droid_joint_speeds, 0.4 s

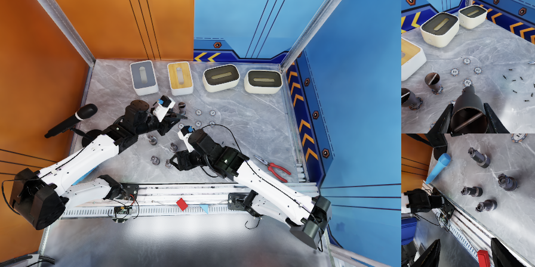R joints 58 76 60 -35 -22 40, 137 25 194, 1 70 -71, 44 -64 -63, 62. L joints -29 74 46 -4 19 1, 311 66 189, 53 -68 -50, -72 -68 16, 37. Camera 15 -35 849, 34 -2 -94, 9 -99 5

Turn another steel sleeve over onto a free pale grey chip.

[0.36, 0.73, 0.59, -0.31, 0.50, -0.60, 0.33, -0.08, 0.80, 0.92, -1.02, -0.27, 0.44, 0.74]
